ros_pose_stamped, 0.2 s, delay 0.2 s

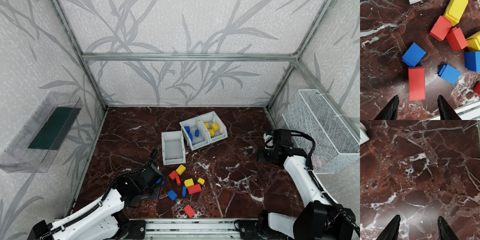R 293 -351 136, 44 -5 -89, -16 -99 -2, 51. L 148 172 86, 31 -20 -93, -23 -96 13, 51. Camera -106 58 904, 63 0 -78, 0 -100 0
right_pose: {position: {x: 0.2935, y: -0.3505, z: 0.1356}, orientation: {x: 0.970, y: -0.080, z: 0.230, w: 0.008}}
right_gripper: {position: 0.0510}
left_pose: {position: {x: 0.1483, y: 0.1717, z: 0.0856}, orientation: {x: 0.977, y: -0.101, z: 0.168, w: 0.086}}
left_gripper: {position: 0.0508}

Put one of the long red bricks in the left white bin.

right_pose: {position: {x: 0.2941, y: -0.3545, z: 0.1362}, orientation: {x: 0.966, y: -0.082, z: 0.245, w: 0.021}}
right_gripper: {position: 0.0502}
left_pose: {position: {x: 0.1481, y: 0.1744, z: 0.0826}, orientation: {x: 0.978, y: -0.100, z: 0.166, w: 0.078}}
left_gripper: {position: 0.0504}
